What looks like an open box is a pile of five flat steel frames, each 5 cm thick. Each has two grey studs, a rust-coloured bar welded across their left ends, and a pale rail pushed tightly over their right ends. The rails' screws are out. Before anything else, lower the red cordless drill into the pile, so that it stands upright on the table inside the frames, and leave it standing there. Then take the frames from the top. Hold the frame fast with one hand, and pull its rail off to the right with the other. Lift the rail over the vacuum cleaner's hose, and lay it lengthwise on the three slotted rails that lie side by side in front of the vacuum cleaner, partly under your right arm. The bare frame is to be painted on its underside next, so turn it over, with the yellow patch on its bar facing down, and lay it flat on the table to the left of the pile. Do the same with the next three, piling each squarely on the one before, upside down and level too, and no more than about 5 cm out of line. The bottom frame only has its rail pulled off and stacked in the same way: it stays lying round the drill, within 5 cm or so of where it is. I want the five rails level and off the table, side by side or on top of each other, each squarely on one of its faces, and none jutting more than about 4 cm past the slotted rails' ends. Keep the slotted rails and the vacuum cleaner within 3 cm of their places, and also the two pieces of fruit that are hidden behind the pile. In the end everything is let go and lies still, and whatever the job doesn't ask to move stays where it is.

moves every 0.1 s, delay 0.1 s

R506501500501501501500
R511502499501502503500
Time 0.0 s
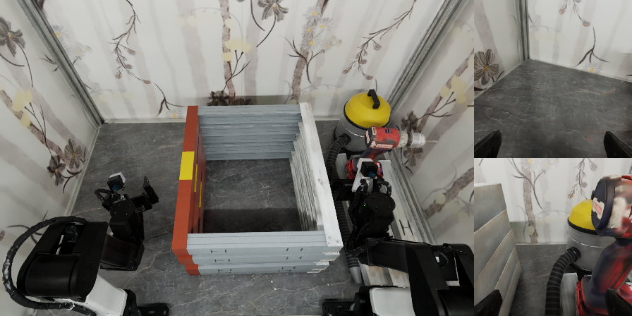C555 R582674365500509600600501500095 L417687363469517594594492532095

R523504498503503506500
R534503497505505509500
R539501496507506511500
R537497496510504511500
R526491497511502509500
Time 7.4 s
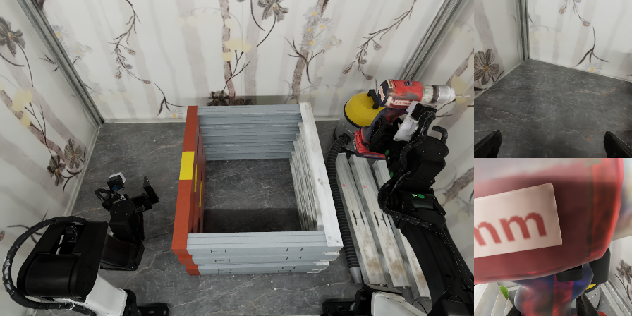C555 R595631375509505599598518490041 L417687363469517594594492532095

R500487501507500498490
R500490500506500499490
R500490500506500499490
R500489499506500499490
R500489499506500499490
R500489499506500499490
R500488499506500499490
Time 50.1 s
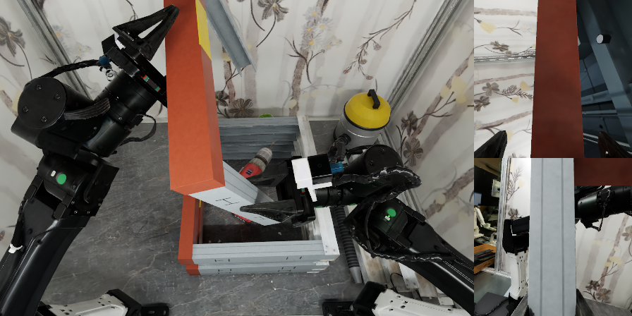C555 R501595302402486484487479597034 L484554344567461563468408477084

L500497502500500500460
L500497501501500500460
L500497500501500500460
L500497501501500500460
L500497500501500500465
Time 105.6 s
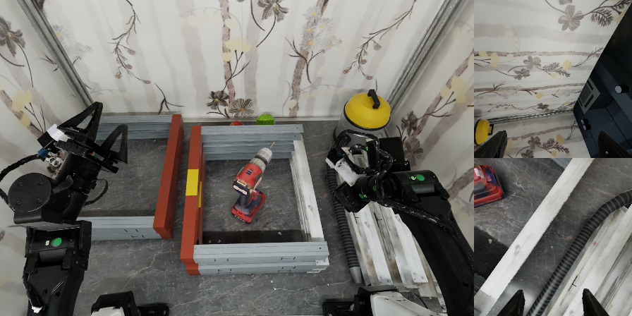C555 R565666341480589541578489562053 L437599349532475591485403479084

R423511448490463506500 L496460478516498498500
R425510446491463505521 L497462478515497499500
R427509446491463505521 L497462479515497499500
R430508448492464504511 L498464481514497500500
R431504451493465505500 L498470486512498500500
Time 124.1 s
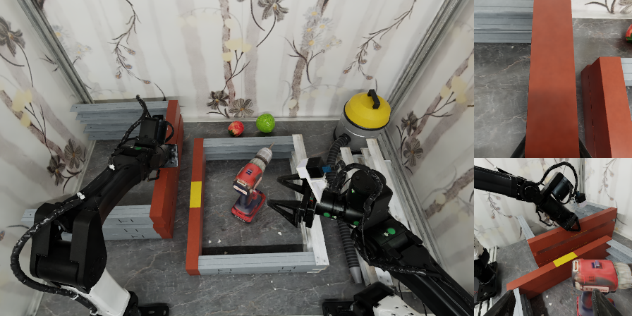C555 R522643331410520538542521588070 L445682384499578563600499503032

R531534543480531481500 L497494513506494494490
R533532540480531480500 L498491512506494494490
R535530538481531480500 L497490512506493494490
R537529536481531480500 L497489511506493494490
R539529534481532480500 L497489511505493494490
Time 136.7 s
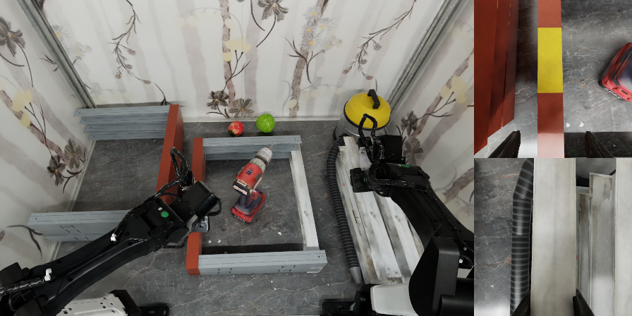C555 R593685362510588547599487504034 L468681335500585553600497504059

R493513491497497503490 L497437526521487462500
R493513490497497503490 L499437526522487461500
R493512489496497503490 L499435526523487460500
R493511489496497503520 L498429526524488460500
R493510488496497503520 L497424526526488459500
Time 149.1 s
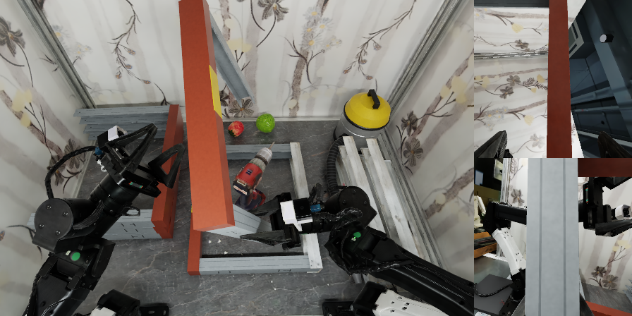C555 R501625301402487483486479597034 L470592330567461563468408477084

L523482523500497504500
L528481528500497504500
L527483531499496504500
L522489528499495503500
L516491521500496501500
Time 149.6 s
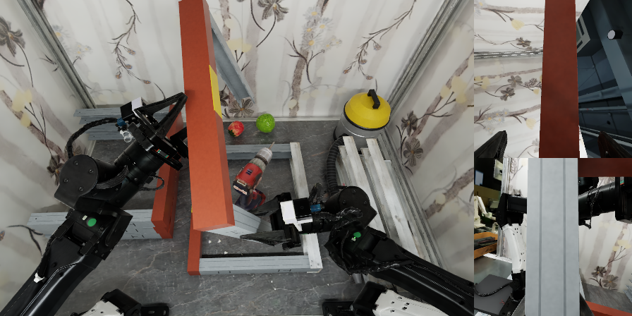C555 R501625301402487483486479597034 L483585340570465563473406479084

L508493513501496500500
L505495510
L501496505
L500497502
L499498501501499500460
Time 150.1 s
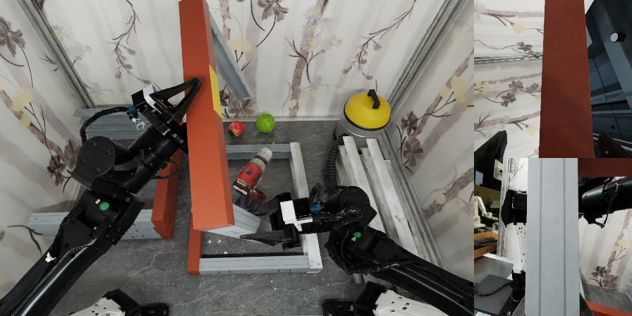C555 R501625301402487483486479597034 L487583345568466565474406478084

L499499500501500500460
L499499500501500500460
L500500500500500500460
L501502500500501501465
L501504501500500501468
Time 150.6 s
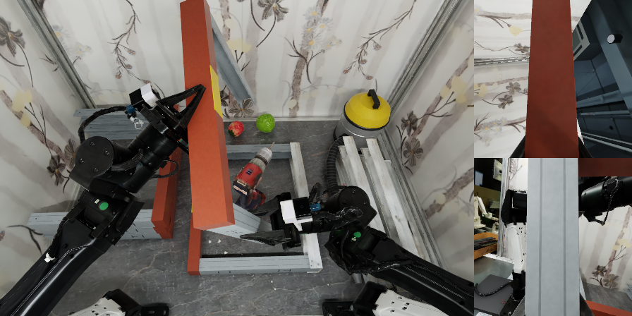C555 R501625301402487483486480597034 L486581345567465565473407477033

L501504501500500501468
L502504501500500501468
L501504501
L501504501
L501504501
L501504501
L501504501
L500504502
L500504502
L501504502
L501504501
L501504501
L501504502
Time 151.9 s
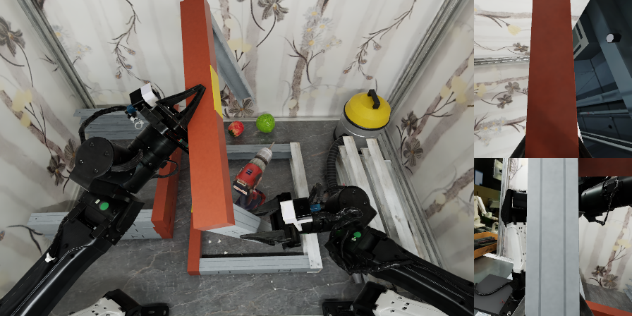C555 R501625301402487483486479597034 L486581345567464565472407476033

L501504502
L501504502
L501504502
L501504502
L500504502
L500504502
L501504501
L501504501
L501504501
L501503502
L501503501
L501503501
L501503502
L501503501
L501503501
L501503501
L500503501
L501503501
L501503501
L501502501
L500502501
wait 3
R499501501499501500490 L493479489503502493490
R499504502498501499490 L486457478507504484490
R499507502496501498490 L485455477508504484490
R498510504495501496490 L484452476509504484490
R498511503494501496490 L483451475509504484490
R498511504494501496490 L483450475510504483490
R498514504492501495490 L482445472511504483490
R498517505491501494490 L480441470512504482490
R503518505490500494540 L480440470512504482490
R508518506490500494540 L479438469513504481490
R517521507489500494539 L479438469513504482490
R522534510484499489508 L478433468513504480490
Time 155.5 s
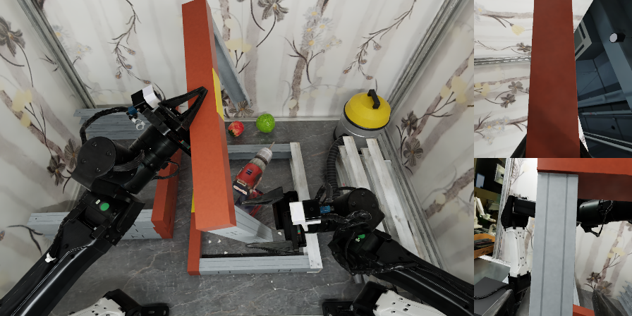C555 R505620301403482484489472595073 L487583345568466565475406478032

R521543512481497487500 L477432466513503483490
R519543511479495486500 L476431465513501485490
R510539508480494487500 L474432464513498491490
R504535506480494488500 L471433463512495496490
R498532505480494489500 L467436463511491502490
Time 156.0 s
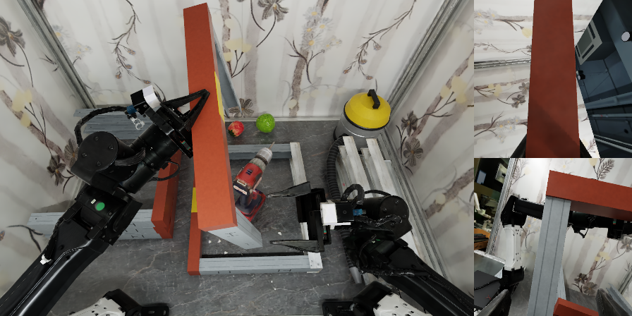C555 R516619302403480485493464593078 L487585346569475568485403480032

R496531507480496489500 L465439464511489506490
R493532510479497489500 L464446469509487509490
R492533512478498488500 L465455474508486511490
R491535514477498488500 L467466482506486513490
R491536515476498487500 L468474490505486514490
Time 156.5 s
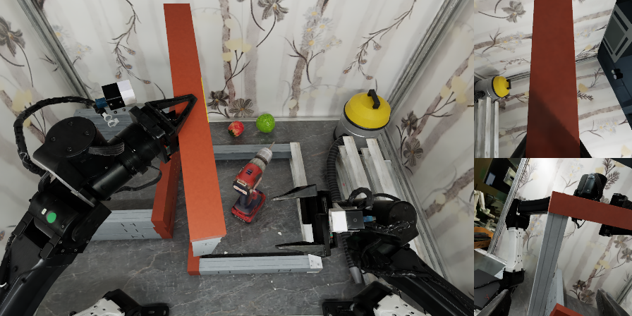C555 R517617300404479481492457590078 L480584341564498577519404481032

R491537515475498487500 L469483502505486515490
R490537516475498486500 L471489511505486516490
R490538516474498486500 L471495521505487517490
R491536516475498487500 L471496527505487517490
R493530513479499489500 L470496532506488517490
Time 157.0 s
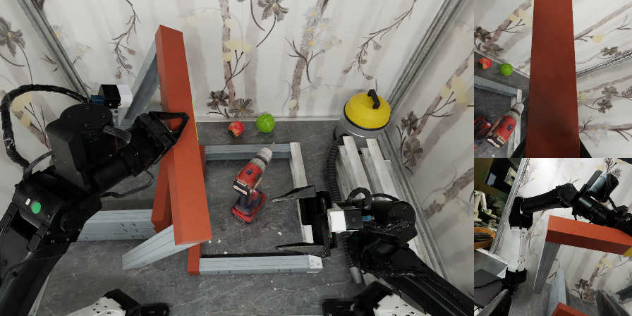C555 R517619300404480481490461591078 L472600346550531581560420494032

R494523511483500491500 L470496534507488517490
R496515507488500493500 L469496538507489518490
R498509504492500495500 L468496542507489518490
R499506502495500497500 L467497548508490519490
R499503501497500498500 L466499553508491520490
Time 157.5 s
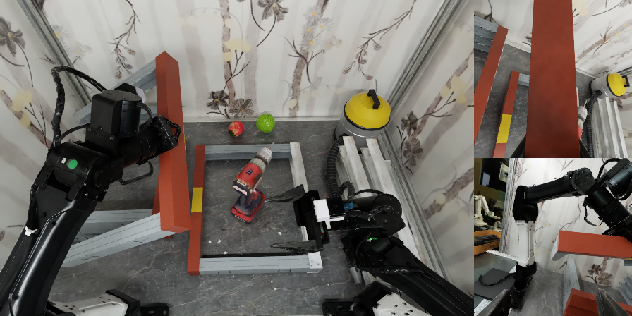C555 R515626303403485483486477596078 L462622359527560575587452507032

L465501559509493520490
L464502564511494520490
R501499501501501501500 L466502566513495518490
R501500503501502501500 L469501568515496517490
R502506511497506499500 L476499564519495511490
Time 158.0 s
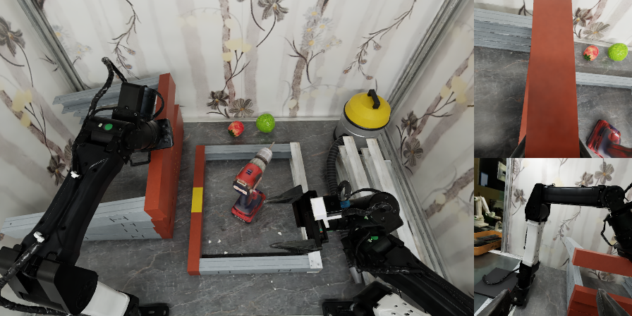C555 R515627304402487483486481597078 L450646375505577563599488507032

R503513519493511497500 L481499558520494506490
R504525533487518493491 L487495547522493500490
R505534543482524491491 L491489542523491495490
R507542552478529488494 L494481538524490492490
R509548555476531486500 L495475537524489491490
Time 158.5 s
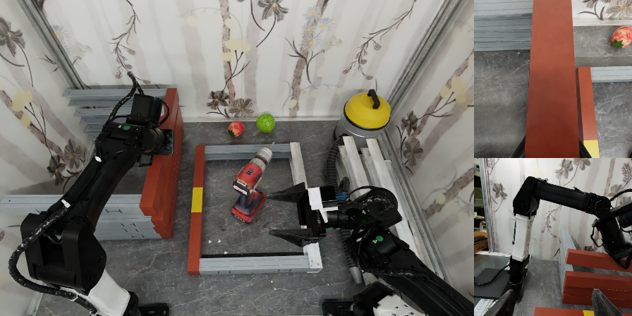C555 R516633312400492500501494600070 L445665383499581559600501500032

R513550555476533484500 L497471536523489490490
R517549554477533483500 L498469534522489489490
R521546552478533482500 L498469533521490489490
R523541552479533481500 L498470532520489489490
R526536548481532481500 L499467531520489490490
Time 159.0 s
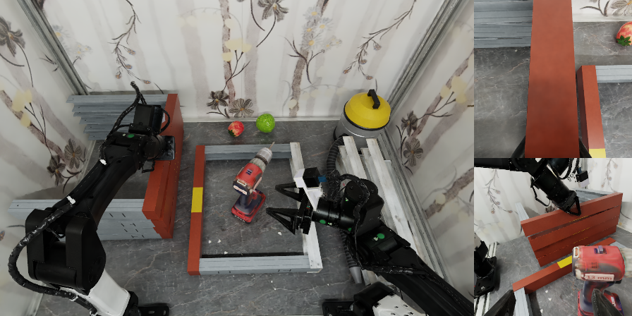C555 R521652330409520537541522589070 L445672383500580560600500500032

R529534546482531480500 L499465531520489490490
R532534543482531480500 L499464530519489490490
R534534541481531480500 L499464529519489490490
R536533538482531480500 L499463528518489490525
R538532536482531479500 L498462528518489490525
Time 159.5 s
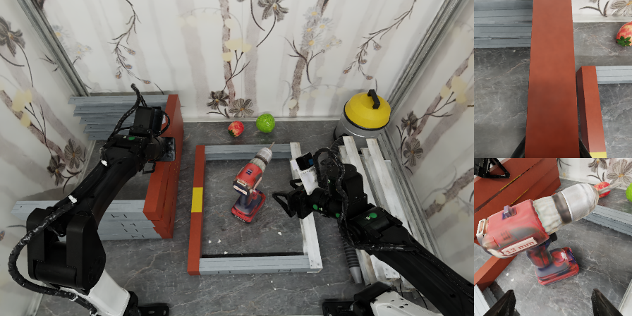C555 R531668345438555556576527559070 L445673384501579561600500500033

R539531533483531479500 L498457522517489491522
R540530531483531479500 L498453516516489491500
R539529528484530480500 L498448501513490492500
R537527525486528481500 L499442488511492493500
R530520520490523485500 L509440475509493494500
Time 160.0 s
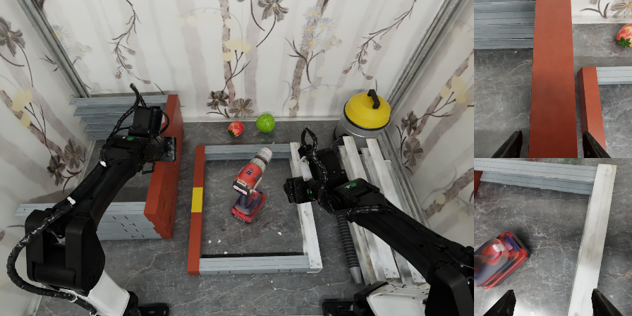C555 R544683356477582552597513522070 L444671383500579561600500500056

R524514515493518488500 L518443468507494495500
R516504511497512492500 L535458462506496496500
R509499510500507495500 L545471458504496496500
R505496508501504498500 L546491455503494498500
R502496508502502499500 L542511452501491499500
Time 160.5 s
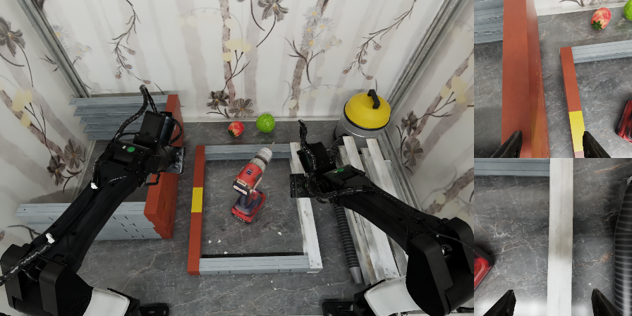C555 R551689359497589546600501504070 L457661365502580560599505490056

R501496509 L529529453500487500500
R499495509 L519535457501483499500
R499496508 L509537462503481498506
R499497505 L505537465505480497506
R499498503 L504530474506480495500
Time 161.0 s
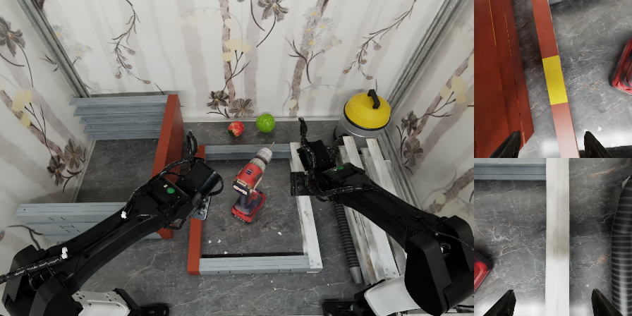C555 R552688360499589546600500502070 L468682340492587548597518484060

R499499503 L507522482508481493500
R499499503 L509508496510482490500
R499499502 L509501504511483490500
R499499502 L509495510511485489500
L509492512511486490500
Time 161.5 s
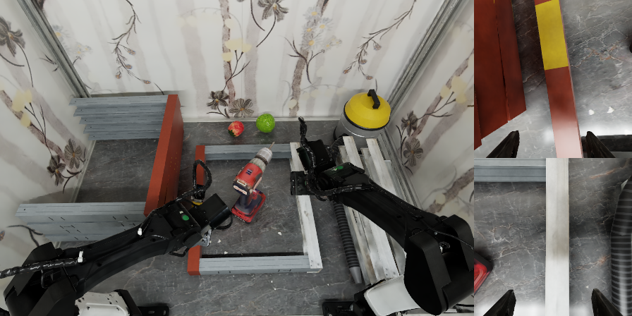C555 R551688361499588547600500502070 L467693329484588544597523489062

L508491512510487490500
L509490512510488490500
L508491512509488491500
L508491512509489491500
L507492510508490492500
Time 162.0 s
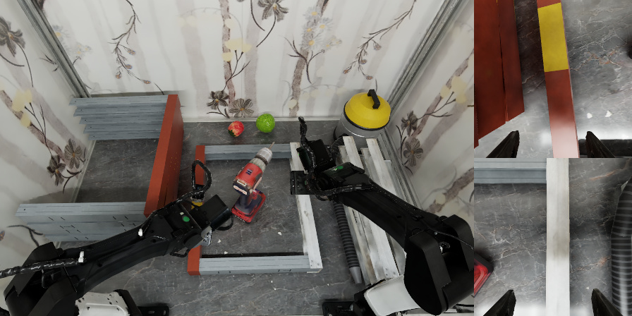C555 R551688361499588548600500502070 L467693330485587546597521492062

L506493508506491493500
L504494505504493494500
L503496503503495495500
L502496502502497497500
L501497501
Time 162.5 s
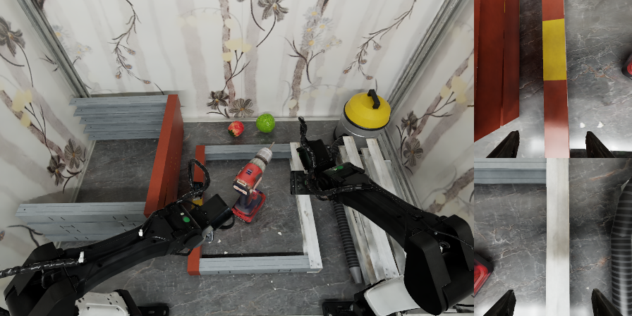C555 R551688361499588548600500502070 L469692332486585550599516500062

L501497500
L501498500
hold
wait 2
R501507502 L500505503
R503514505 L500512506
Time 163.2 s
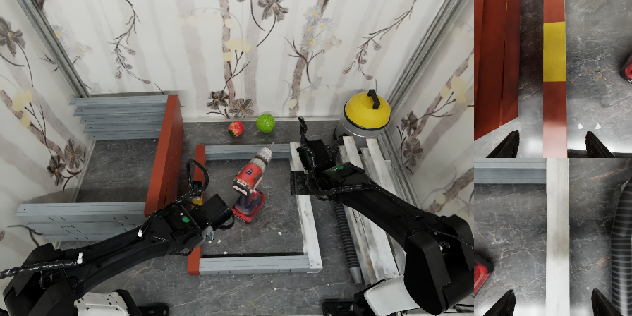C555 R551688361499588548600501502070 L469692332486585551599515502062

R504527511 L499525512499500500500
R505539513 L496539515
R504548514 L492551518497500502500
R502550514 L493553518497501502500
R499540514 L498543517498502499500
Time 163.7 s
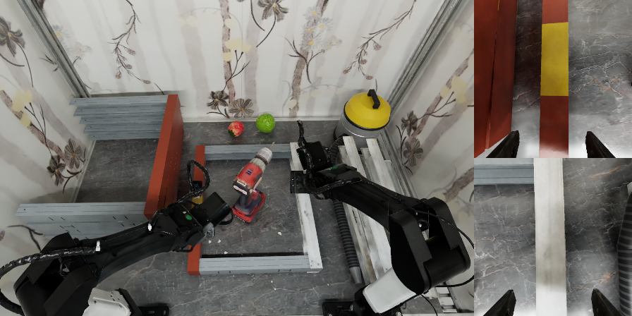C555 R554699367501588547600500500070 L468700337485584551599515504062

R497530512 L501535515499502496500
R497520508 L502526510499502494500
R497515503 L502521506498502492500
R498511499 L501517501497503492500
R499509495 L501515498497503491500
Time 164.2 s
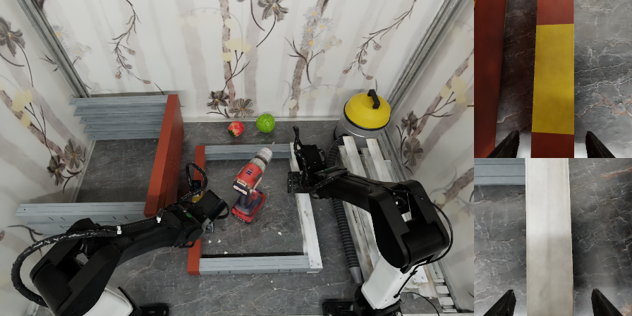C555 R553708373500587549600500500070 L467708343489584553599511505062

R500508493498499500460 L501513496496503493460
R500508492498499500460 L501509496497503494460
R500509492497499500460 L502506497498502495460
R501508492497499500465 L499506496498502497468
R502508492497500499466 L498506495498501498468
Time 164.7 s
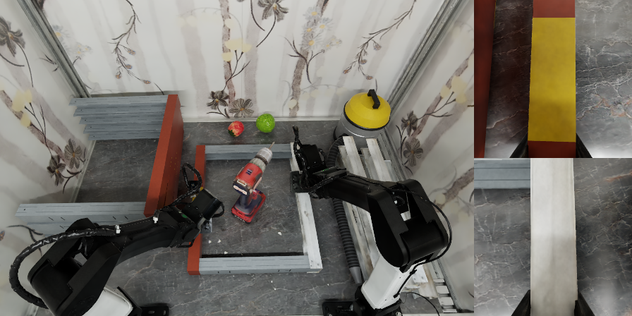C555 R553708374499587549600501501035 L468710344494585552600504504033

R503508492498500499466 L498507495498501498468
R508507492498503497490 L494508494497500500490
R513507491498505496490 L491509492496498502490
R522506491497509493490 L484511489495495504490
R530505490498513490490 L478513487494493506490
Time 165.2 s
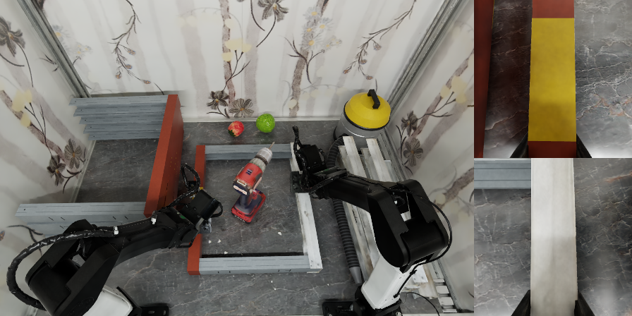C555 R553708374499587550600501501035 L468710344496585552600503503033

R540503490498517486490 L471515484493491508490
R549502489498521483490 L464517481492488510490
R558501489498525480490 L458519478491486512490
R567500488498529477490 L452521475490483514490
R572499488498531476490 L448521474490482515490
R576498488498532474490 L445522473489481516490
R572498488498529476490 L445523473489481517490
R565498488498525478490 L445523473489482517490
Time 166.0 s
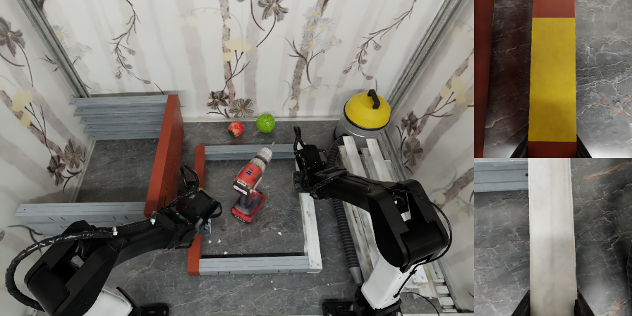C555 R558707373510586550599494491035 L467710343496585552600502504033

R550499488497516482490 L449524473488485517490
R524500489496503488490 L454524473488489517490
R515501490494495489490 L459524472487493517490
R511501490493490490490 L462525470486497517490
R509502490492485490490 L466526469485501517490
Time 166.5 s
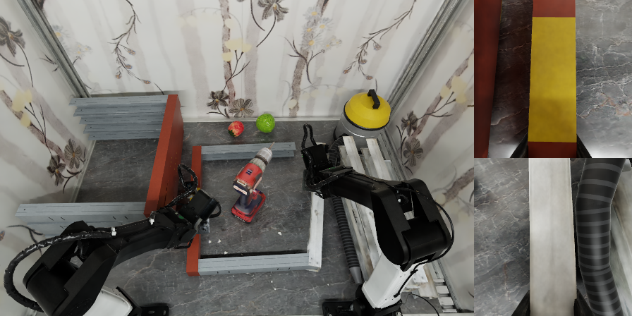C555 R568707373522585548597487478035 L466710343495586551600502506033

R506502490491481491490 L469527468484504517490
R503502490491478492490 L472526468484506516490
R501502489490475493490 L475526469484507515490
R500502488490474492490 L478523473486507514490
R500502488490474491490 L482520477488507512490
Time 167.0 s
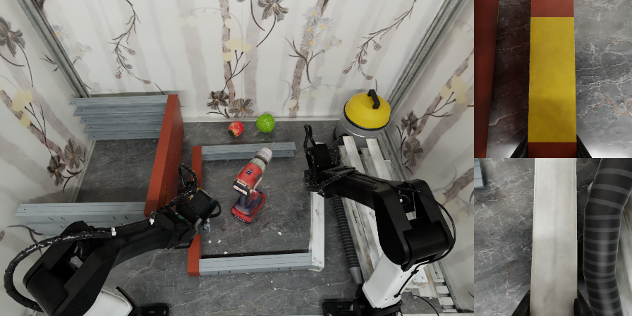C555 R568707374517586549598488487035 L466710343496586551600502505033

R500496488492478491490 L489514484492505508490
R501492490494483493490 L495509491495504505490
R501485491496491497490 L499506494497502503490
R501480493498498500490 L502503498499502501490
R501478496500500501490 L502503499
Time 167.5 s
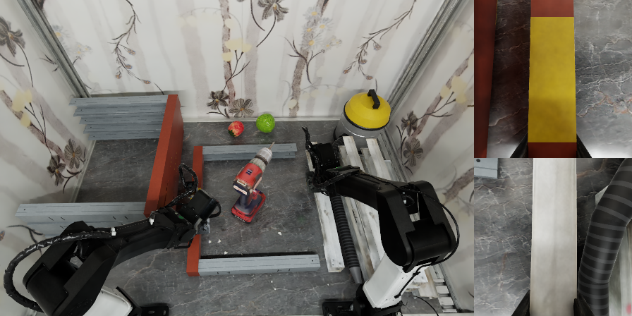C555 R569707374515587547598481503034 L466710343496586551600502504032

R502476500501502501490 L502503500
R501477502502502501490 L502503499
R500478504503501501490 L502503499
R500479504504501501490 L502503500
R500479505504501501490 L502502500
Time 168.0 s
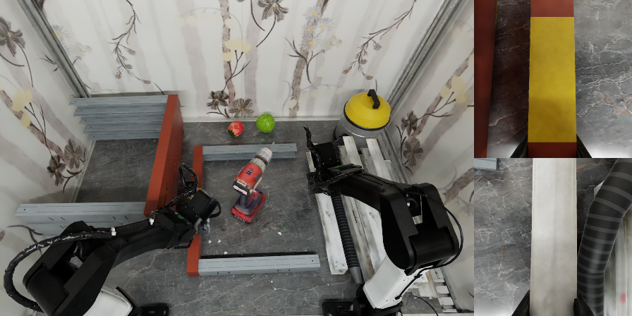C555 R569706372516588545598481504034 L466710343496586551600502504032

R499479505504501501490 L502502500
R499479505504501501490 L502502500
R499481506504501501490 L502502500
R499486506504501501490 L501502499
R500494503 L500502498
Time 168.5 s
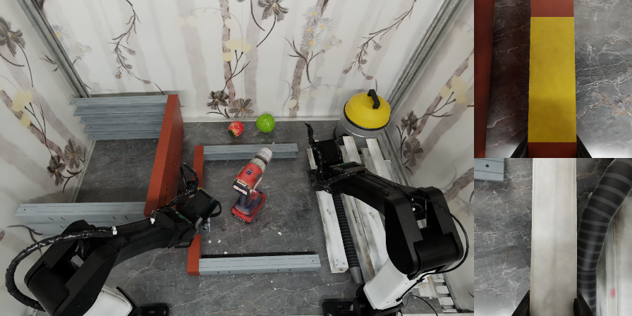C555 R569701373515587547598481503034 L467710343496586551600502503032

L499502498
L499502498
L499502498
L499502497
L498502498
L498502498
L498502498
L498502498
L498502498
L498502498
L498502498
L498502498
L498502498
L498502498
L498502498
L498502498
R500494500 L501496503502498497490
R500487500 L505491509505497495490
R501468500 L506488512506496493490
R501449500 L508485514507495492490
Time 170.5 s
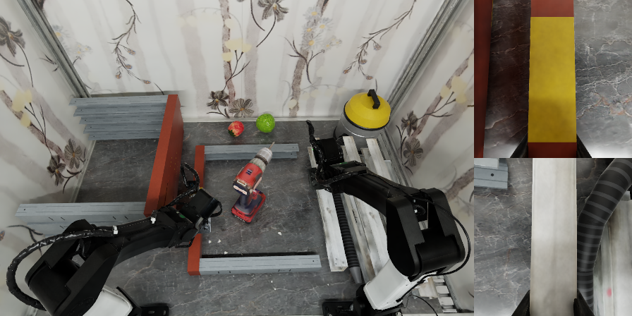C555 R569700373515587547598481502034 L467710344497586551600502503032

R505429499501499502490 L508486514507495492490
R509421493500498502490 L509486514507496492490
R520431481497496503490 L509483512507496493528
R526444472493494504490 L509480510507496494528
R532465465491493504490 L509473504506496497525
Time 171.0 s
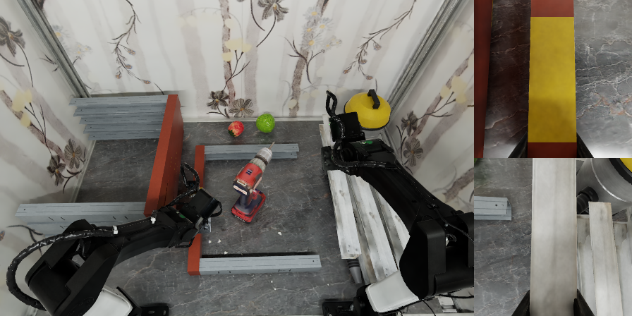C555 R575673374515584553599484498034 L467710343496586551600503503047

R532477464491492504490 L510466499506496500500
R525494467493491505490 L512451493506496502500
R517503473495491505490 L511440489507495503500
R505514481496491504490 L509430483506494502500
R497523485495492504490 L505427478505493502500
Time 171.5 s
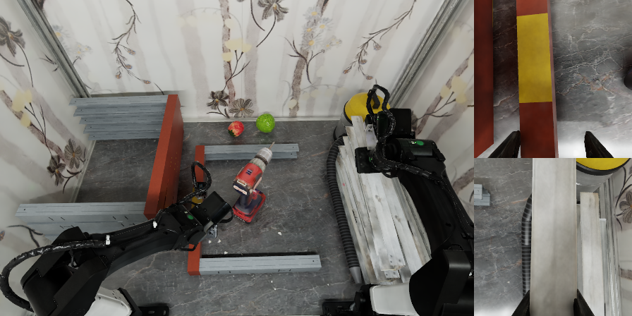C555 R592665364513586549599486499034 L472701337492586550599511497059

R491524492496493503490 L500431478503493502500
R491520497499494503490 L497436478502492502500
R493514500500495503490 L493451485502492501500
R493512500500495503490 L493461489503492499500
R492512499499496503490 L492474496504492498500
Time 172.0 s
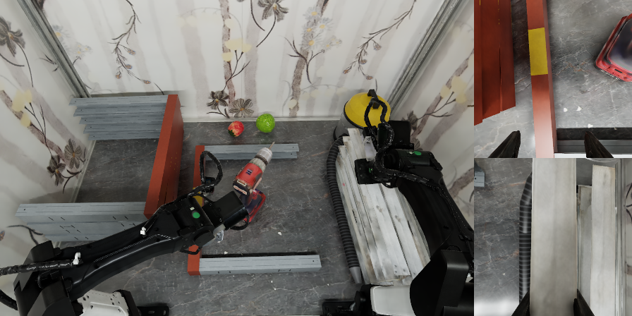C555 R592672361511589545599487503034 L476681328487587548598518495059

R492513497498496503490 L495479501506493496500
R492512495497496503490 L499481505507494494500
R492512494496496503490 L502482507508494492500
R492511493495496503490 L503482508508494492500
R492511493495496503490 L504482508508494491500
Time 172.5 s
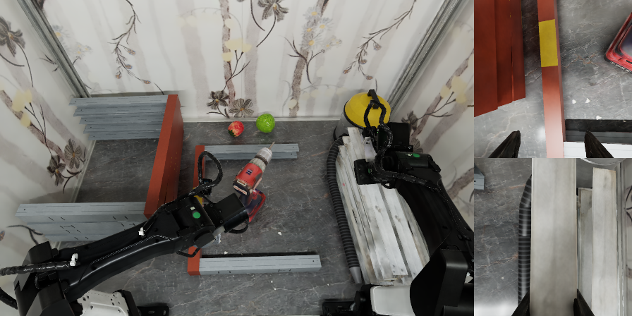C555 R592673361511588547599487503034 L474679326482587546598522497059

R492508492495496503520 L504483508507495492500
R492505490495496503520 L504488506505497494500
R492495486495496503518 L504494505503498497500
R492484482496496503500 L503499503
R491466475498497503500 L502501502
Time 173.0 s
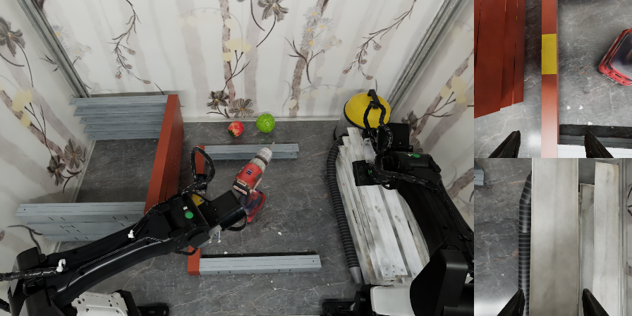C555 R592673360510589545599487503052 L474674327485585551599515502059

R491452471499497503500 L501502501
R487447463499497503500 L501502500
R484451455497497503500 L501502500
R482465452494497503500 L500502500
R482475454493497503500 L500502500
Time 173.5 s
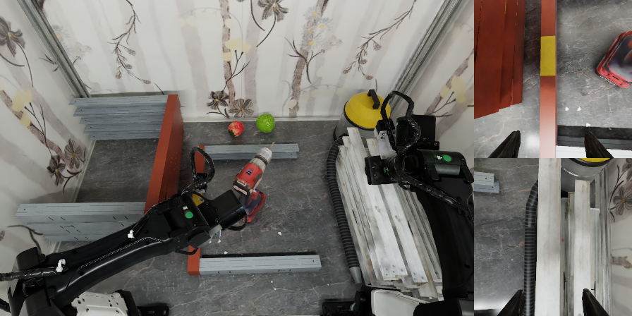C555 R591653350511586550599486503052 L475674328486584552599514503059

R483488465492497504500 L500502499
R487495475493498503500 L500502499
R491501485493499503500
R492503490495498503500
R493501494496498502500
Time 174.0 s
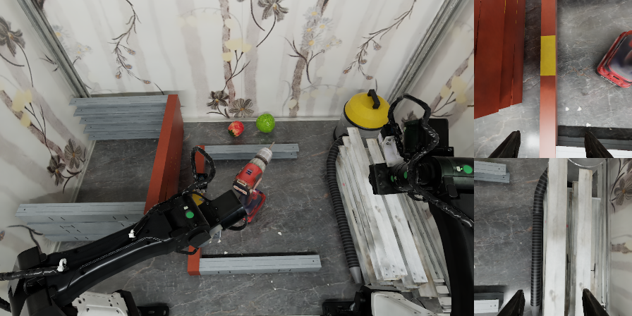C555 R588647340509587548599488504052 L475674328486585551599515503059

R493501496497498502500
R493500496497498502500
R493500497498498502500
R494500498498498502500
R496502499
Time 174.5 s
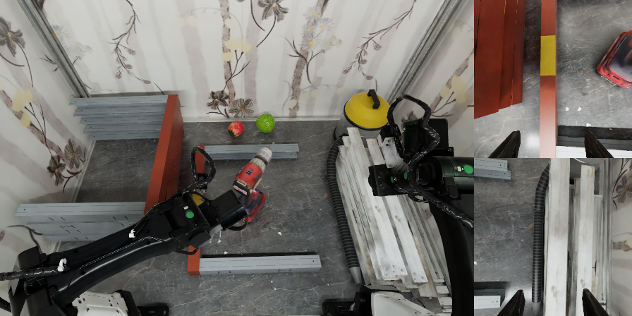C555 R587647339508588546599488505052 L475674328486585551599515503059

R497502500
R498502501
R498501501
hold
hold
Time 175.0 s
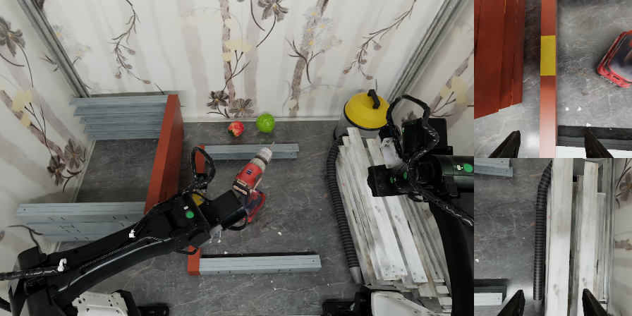C555 R586647339507589545599489506052 L475674328486585551599515503059

hold
hold
hold
hold
hold
